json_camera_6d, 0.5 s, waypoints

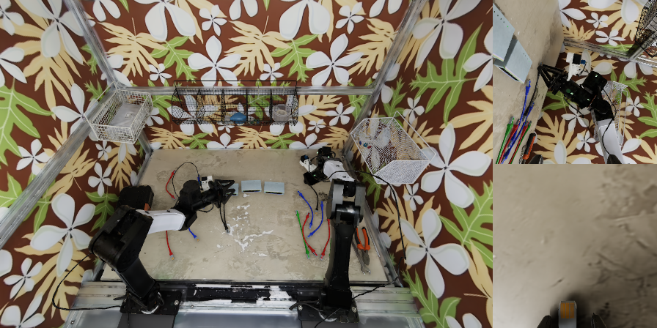R 316 86 1068, -16 35 92, 89 -35 29, 30. L -60 93 862, 80 -33 49, 0 -83 -56, 41. Camera 886, -2 -65 -76
{"right": {"position": [0.316, 0.086, 1.068], "rotation": [-0.425, -0.867, 0.259, 0.892, -0.351, 0.286], "gripper": 0.030}, "left": {"position": [-0.060, 0.093, 0.862], "rotation": [-0.597, -0.443, 0.668, -0.005, -0.831, -0.556], "gripper": 0.041}}

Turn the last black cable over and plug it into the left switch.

{"right": {"position": [0.316, 0.086, 1.066], "rotation": [-0.432, -0.862, 0.263, 0.889, -0.359, 0.285], "gripper": 0.000}, "left": {"position": [-0.060, 0.094, 0.862], "rotation": [-0.595, -0.444, 0.669, -0.004, -0.832, -0.555], "gripper": 0.042}}
